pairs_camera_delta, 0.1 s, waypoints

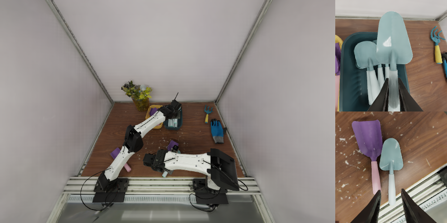R 12 337 656, 19 42 88, 82 42 -38, 45. L 74 28 866, 31 7 95, 95 -1 -31, 19. Camera 800, -2 -64 -77

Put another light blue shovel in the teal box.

R: position x=+1 y=+0 z=+0 rotation rx=+0.2 ry=+0.1 rz=-0.3 grip=+1 | L: position x=+3 y=+18 z=+34 rotation rx=+0.0 ry=+0.7 rz=-0.8 grip=-19
